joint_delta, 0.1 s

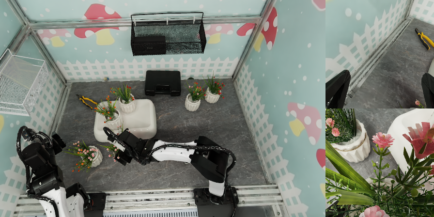R joints 65 105 67 -6 1 0, 210 137 106, 32 64 -70, 90 -44 1, 84. L joints 28 25 31 -26 -4 -1, 211 436 232, 77 52 -37, 56 -83 0, 91. Camera -133 -45 957, 56 -3 -83, -4 -100 1

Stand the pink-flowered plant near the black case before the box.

R511522495582489494479 L500500500500500500501
